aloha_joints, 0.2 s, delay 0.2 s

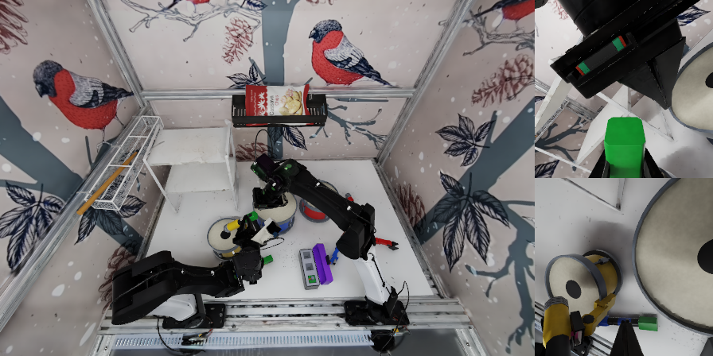R joints 48 127 133 -75 -9 38, 317 84 198, 9 37 -92, 21 -91 -35, 0. L joints -66 77 19 59 -71 54, 255 122 215, 100 10 0, 6 -60 -80, 24. Camera -124 59 879, 65 -1 -76, -1 -100 0
[-1.156, 1.349, 0.340, 1.033, -1.246, 0.935, 0.25, 0.841, 2.216, 2.317, -1.302, -0.164, 0.665, 0.00]

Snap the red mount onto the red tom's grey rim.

[-1.133, 1.284, 0.312, 0.974, -1.166, 0.682, 0.00, 0.865, 1.996, 2.186, -1.299, 0.008, 0.528, 0.00]
